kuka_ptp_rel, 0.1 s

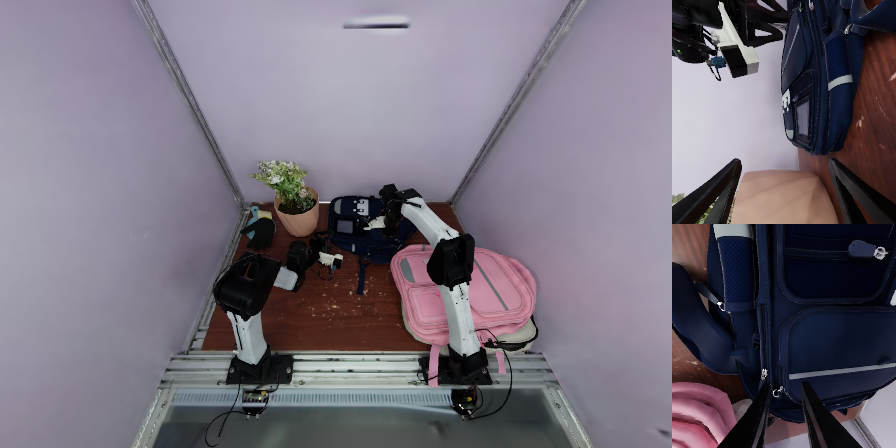R joints 19 137 131 -74 3 -67, 481 -151 97, 18 2 -98, 98 -8 17, 29. L joints -20 111 39 62 19 92, 430 94 111, 77 -62 -17, -16 8 -98, 85. Camera -51 61 790, 64 1 -77, 0 -100 -1

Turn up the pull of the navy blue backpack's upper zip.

R: PTP_REL {A1 -1.67, A2 -0.24, A3 -0.61, A4 1.09, A5 0.37, A6 -0.04}
R: GRIP(29.5)
L: PTP_REL {A1 0.04, A2 0.76, A3 0.97, A4 -0.25, A5 -0.02, A6 0.06}
L: GRIP(85.7)
